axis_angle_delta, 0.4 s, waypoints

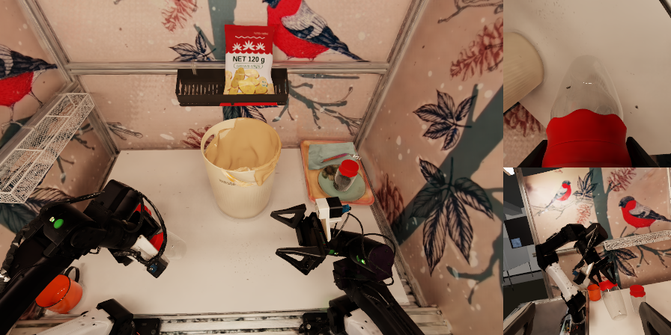R 117 -113 364, 5 95 29, 98 1 -20, 93. L 168 205 241, 34 -20 -92, -64 67 -38, 66. Camera -127 -40 841, 67 -3 -74, -3 -100 1

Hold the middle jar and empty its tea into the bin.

right rotation: -0.25 0.84 0.48 0.1; gripper: 9.4
left position: 2.1 5.2 -6.4; rotation: 0.89 0.43 0.14 21.9; gripper: 2.6
